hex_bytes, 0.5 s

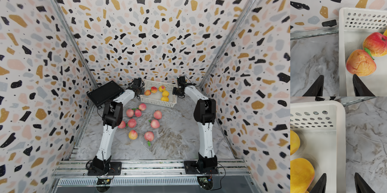R 313 723 650, 1 87 50, 97 10 -20, 47. L -28 700 662, 22 68 70, 97 -11 -20, 47. Camera 790, 1 77 64, 100 -2 0

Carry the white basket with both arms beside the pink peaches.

8048098028008008008487F57FC8028097FC7E1828
